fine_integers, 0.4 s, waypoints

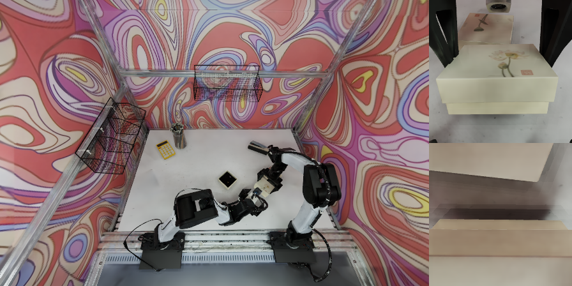R 258 -223 56, -26 28 -92, -75 -66 1, 86. L 199 -165 50, 61 -69 -40, -75 -66 -1, 91. Camera -112 67 907, 63 -1 -78, -1 -100 0
25783,-22321,5559,-26779,12061,5401,8643,19911,-16475,5023,20990,-9594,13812,9083

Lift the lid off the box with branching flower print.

25783,-22321,5559,-26779,12061,5401,8406,22479,-18986,3355,21024,-9294,13680,9140
